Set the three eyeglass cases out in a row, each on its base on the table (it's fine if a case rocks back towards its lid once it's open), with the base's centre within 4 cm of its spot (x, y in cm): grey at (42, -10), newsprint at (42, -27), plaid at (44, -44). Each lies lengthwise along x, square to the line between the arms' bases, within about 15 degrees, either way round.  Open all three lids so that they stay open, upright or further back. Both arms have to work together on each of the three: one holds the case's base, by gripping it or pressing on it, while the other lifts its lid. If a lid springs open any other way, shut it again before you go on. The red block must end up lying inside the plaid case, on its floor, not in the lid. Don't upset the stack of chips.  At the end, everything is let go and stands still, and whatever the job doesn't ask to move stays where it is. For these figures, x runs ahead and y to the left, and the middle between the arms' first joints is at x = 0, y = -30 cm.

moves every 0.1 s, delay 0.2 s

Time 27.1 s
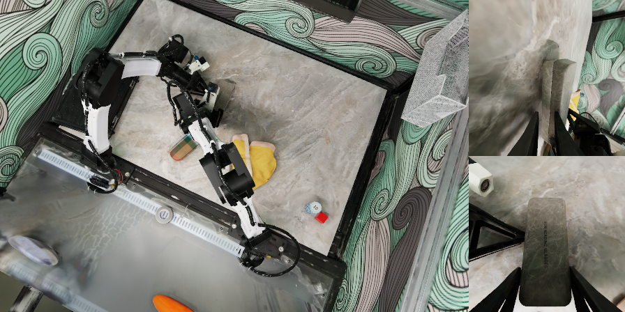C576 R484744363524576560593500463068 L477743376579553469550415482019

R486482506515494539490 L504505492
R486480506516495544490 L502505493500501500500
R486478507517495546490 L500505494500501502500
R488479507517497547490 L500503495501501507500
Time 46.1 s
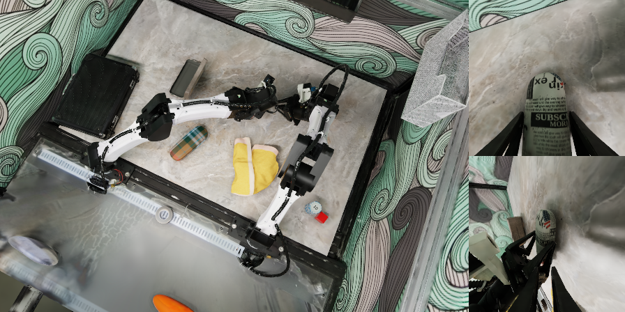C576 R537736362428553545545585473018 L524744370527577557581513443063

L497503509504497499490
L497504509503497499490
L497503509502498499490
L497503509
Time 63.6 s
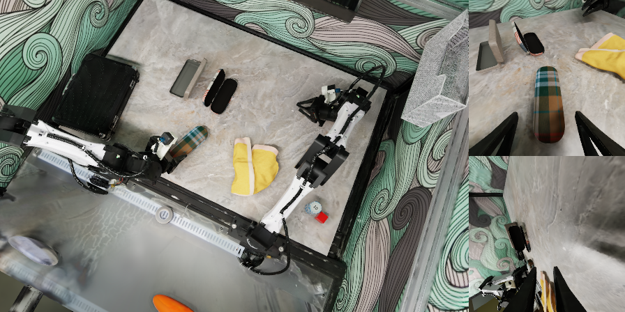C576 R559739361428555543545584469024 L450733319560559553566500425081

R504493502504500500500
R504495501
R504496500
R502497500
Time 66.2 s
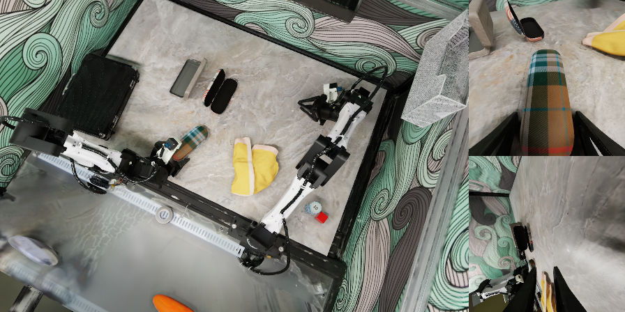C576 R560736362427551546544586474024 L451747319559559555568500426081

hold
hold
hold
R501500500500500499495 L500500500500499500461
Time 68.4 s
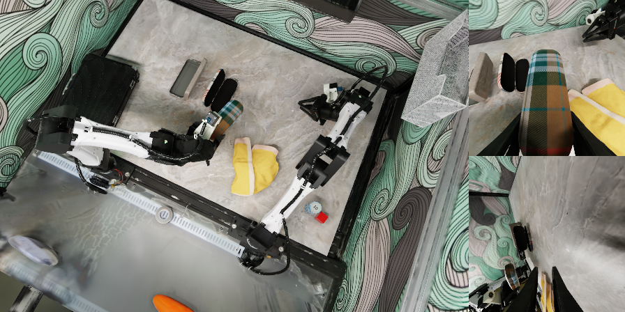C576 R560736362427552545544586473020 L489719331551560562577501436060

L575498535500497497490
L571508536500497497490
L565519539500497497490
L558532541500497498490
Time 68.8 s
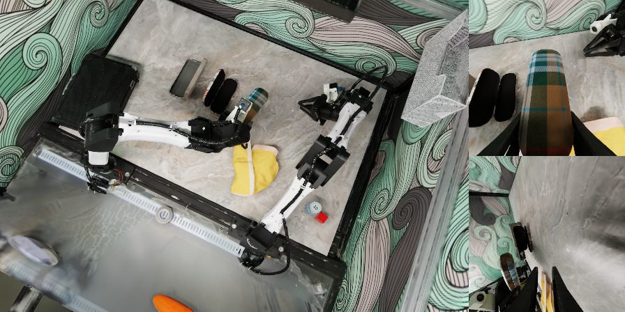C576 R560736362427552545544586473020 L512721343546561564581502441060

L554539542500497498490
L546538535
L540534529500499497490
L527521517501501497490
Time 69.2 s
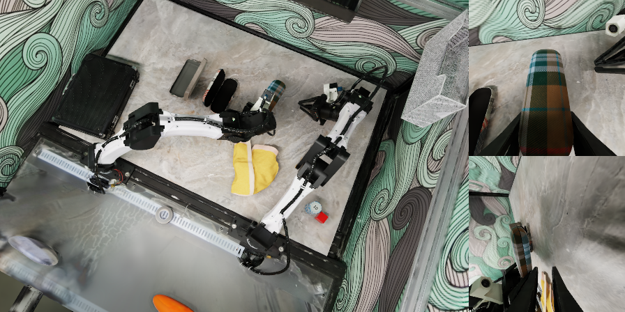C576 R560736362427552545544586473020 L530735356541561567584502446060

L520509508501501496490
L512503503501502496490
L512500502501502494490
L512501502501502494490
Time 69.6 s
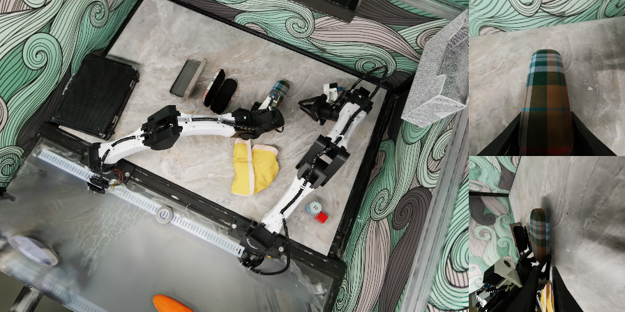C576 R560736362427552545544586473020 L535746361538563568585504448060

L512505502501502494490
L510507502501502495490
L509508501500502496490
L509505501500502496490
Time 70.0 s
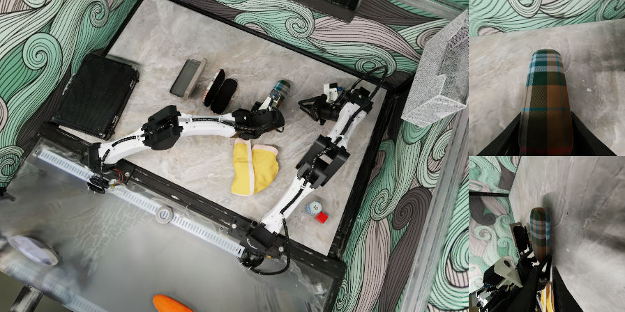C576 R560736362427552545544586473020 L536746361540562568585503448060

L508505501500502497490
L508505501500502497490
L508505501500502497490
L508505501500502497490
L507504501500502497490
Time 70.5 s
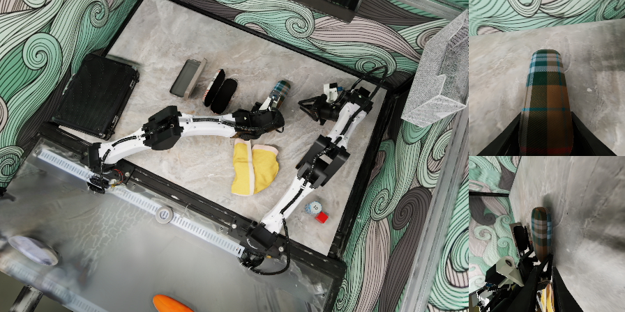C576 R560736362427552546544586473020 L537747361540561568585502448060

L505503501
L503503500
L501502500
L500502500
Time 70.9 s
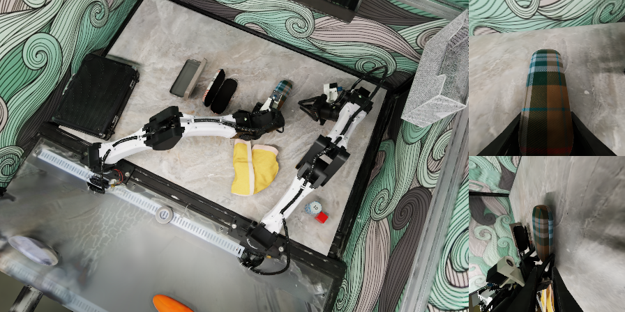C576 R560736362427552546544586473020 L538747362543560568585500447060

L499502500
L499502500
L499502499
L499502500
L499502499
L499502500
L499502500
L499502500
L499502499
L499502500
L499502500
L499502500
L499502499
hold
L499502500
R495512505 L499502500500500501519
R490523510 L499501500500500501519
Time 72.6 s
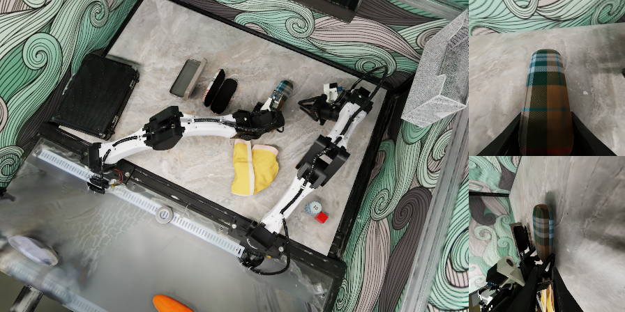C576 R560736362427552546544586473020 L539747362543559568584500446060

R488531513 L499497500500500501515
R484535514 L499493500
R487531513500500499500 L500486500
R490528511 L501480500
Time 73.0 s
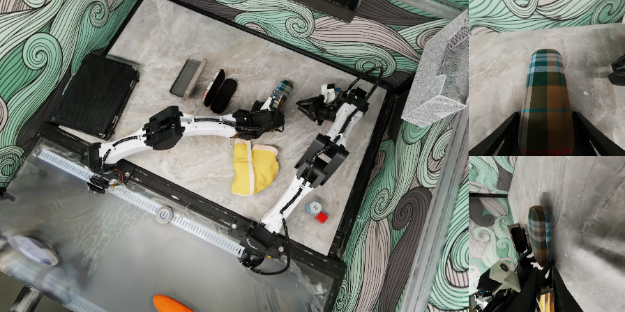C576 R559740364428552546544586473020 L539747362544560567584499446077

R496522507 L501480500
R499518504 L502482501
R498517501 L502485501
R497517499 L502486501
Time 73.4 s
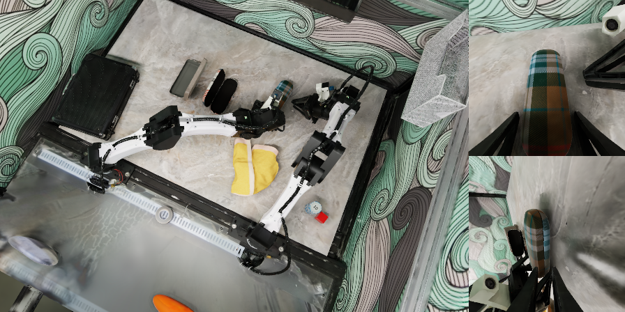C576 R556744367428552547545586474020 L538746361542562566584501446077

R497518499 L503484502502499497500
R497517498 L504484502502499497500
R497515499 L504484502502499497500
R497514499 L503485502502499497500
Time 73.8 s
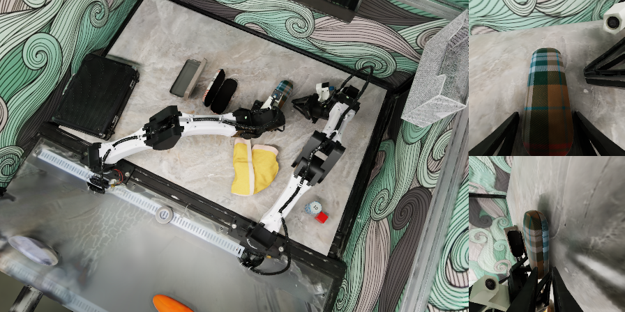C576 R556744367428552547545586474020 L538746361542562566584501446077

R498511499 L501490501
R499506499 L500494501
L500494501
L500494501
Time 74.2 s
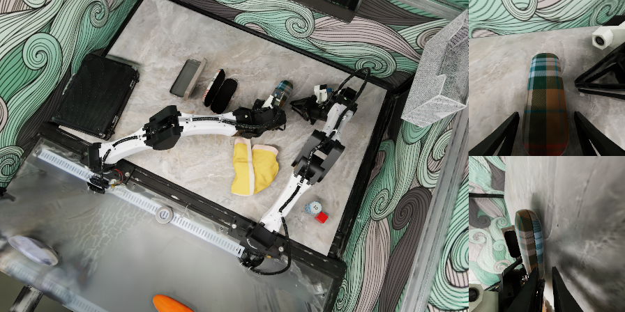C576 R555748367428552546544586473020 L539744362543561567584500446077

L500495500
L501495500
L501495499
L501496500
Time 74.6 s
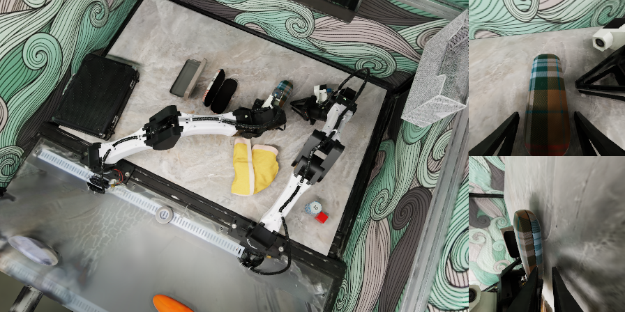C576 R555748367428552546544586473020 L539744362542561567584501446077

L501496500
L501496500
L501496500
L501496500
L500497500
L500497500
L500497499
hold
L499502499
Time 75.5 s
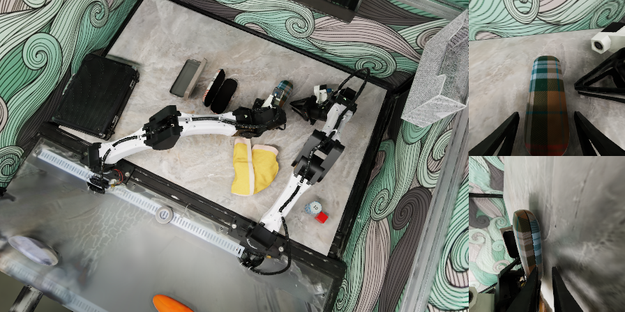C576 R555748367428552546544585473020 L539743362543560568584500447077

L499504500
L499504500
L499504500
L499504500
L499503499500500501464
L500503499500500501464
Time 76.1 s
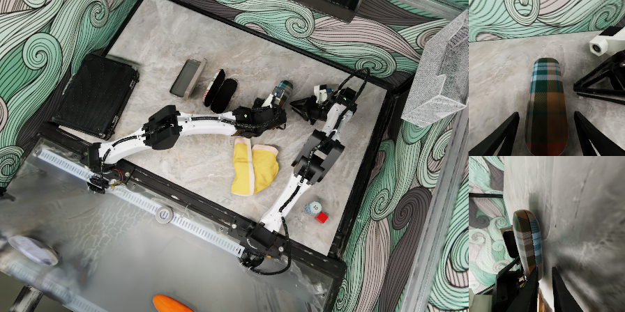C576 R555748367428552546544585473020 L539742362543560568584500447077

L500502500500500501480
L499502501500500501484
L500502501500500501484
L500502500500500501484
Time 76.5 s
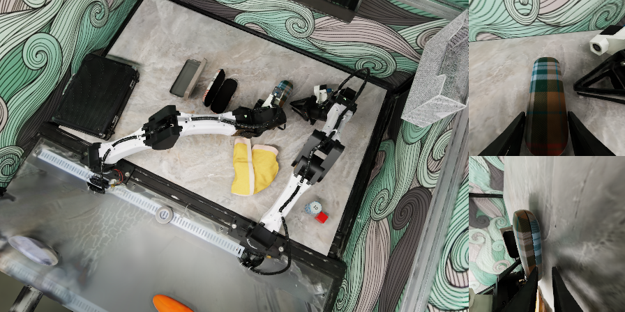C576 R555748367428552546544585473020 L539742362543560568584500446059

R491499505 L500501499
R483499509 L500500500
R479498512 L500500500500501500490
R479497514 L501500500
R482497514 L503501499500503500490
R488497512 L504500497500504499490
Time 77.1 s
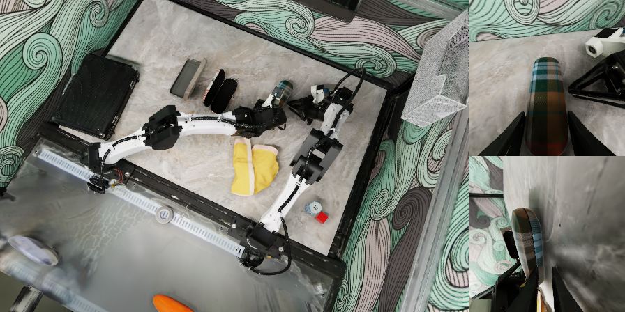C576 R551749368427551545543586472019 L539742362542560568584501446059

R487497511 L506500496499505498490
R486497512 L508500495499506498490
R485497512502499498500 L508499495495506494490
R484497513503498498500 L508498494492507490490
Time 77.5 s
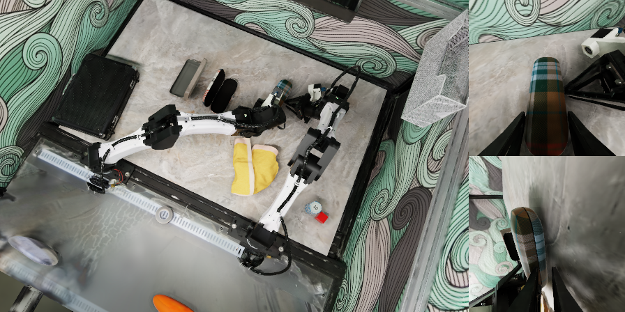C576 R550749369428552546542585470019 L538742363542560568584503446059

R484497511503498498500 L508494494488507482490
R485497511503498498500 L509491493484507476490
R486497509503498498500 L509487493479506469490
R488497508502498498500 L509484493476506464490
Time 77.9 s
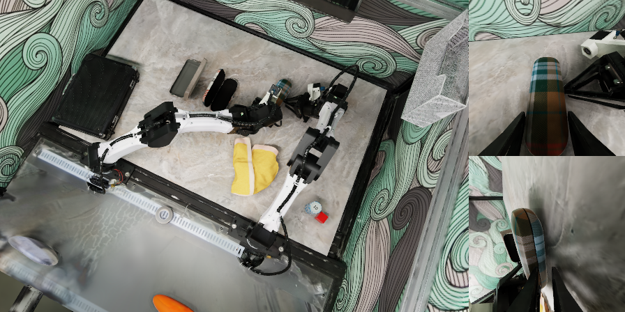C576 R549749370428552546542585469019 L537742364547560565583496445059

R490497507501498498500 L509482493474505461490
R490497507501498497500 L509481493473505460490
R491496506498498493500 L508481494473504460490
R492495506496498489500 L506481495473503459490
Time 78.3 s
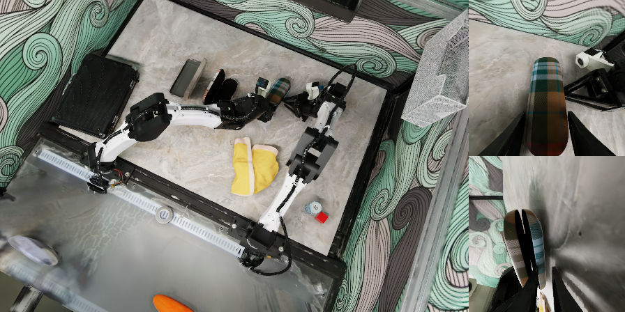C576 R548749371428552546543585470019 L535740365563556554577463448059

R492494505493498484500 L504483496475502461490
R492494503490498482500 L503484496476501462490
R493497502488498480500 L503485495480501467490
R494500500486499480500 L502487495483502471490
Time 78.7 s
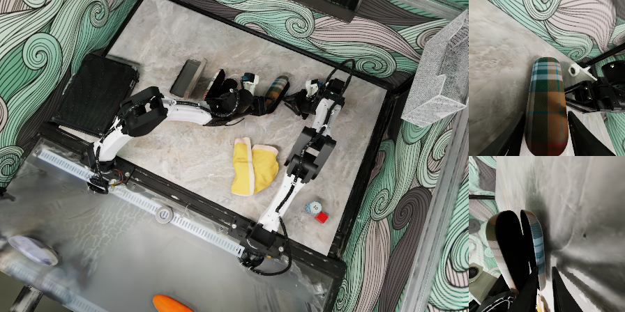C576 R548748372434562543552579467019 L532738367577543546562431462059

R495504498486499482500 L503488493487502477490
R499506496487501484500 L504490493490502481490
R505506493489502489500 L504492493493503485490
R506508493491503492500 L505493494495504487490
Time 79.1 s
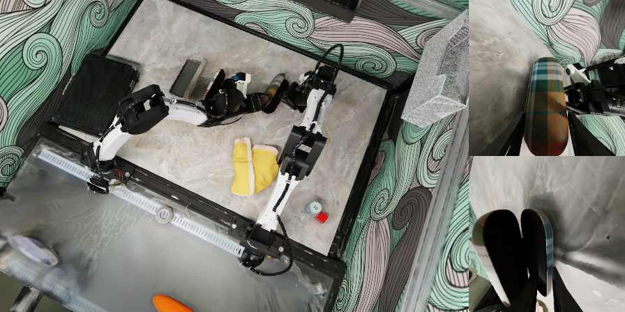C576 R546747374448578535569562463019 L530737368584533544546415475059

R506507494493503496500 L505495494497504490490
R506505497496502498500 L505497494498504492490
R505503498497502500500 L503501494498504494490
R505503499 L502503495499503496490
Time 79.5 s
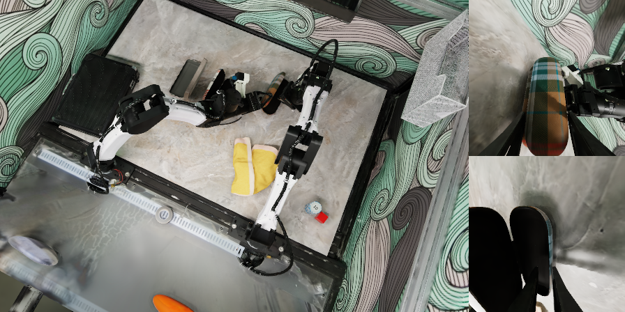C576 R546748372455585529574553458019 L531735368586528543540411479059

R505503500 L502504495499503496490
R504504500 L501505495499503497490
R504505499 L501506496499503498490
R503506499 L501505495
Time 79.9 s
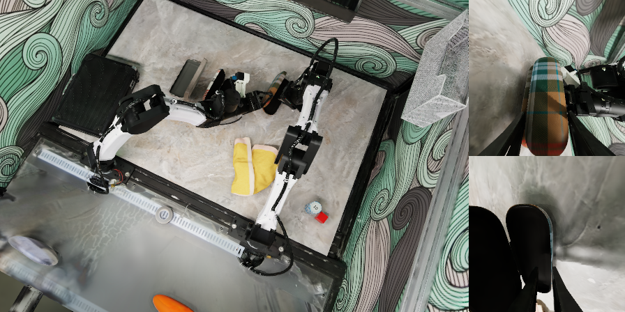C576 R546748372456586528574552457019 L531733368587525542536409479059

R502506499 L501504497
R501506499 L501503497
R500505499 L501503497
R500505499 L501503498
